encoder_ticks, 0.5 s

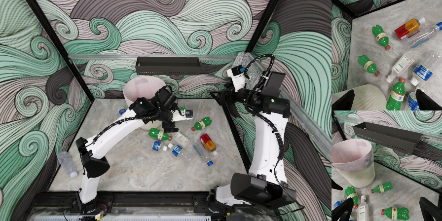R joints -20 88 106 -52 -50 -26, 392 -308 418, 77 53 -35, 57 -82 0, 94. L joints -50 121 135 -64 4 44, 326 -120 272, 34 -54 -77, -92 -1 -40, 93. Camera -59 -63 801, 65 0 -76, 0 -100 0
1825,3046,3255,1456,1483,1752,94,1481,3428,3580,1319,2097,2546,93

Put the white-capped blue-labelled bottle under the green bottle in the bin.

1825,3046,3255,1456,1483,1752,94,1409,3498,3592,1249,2070,2652,94
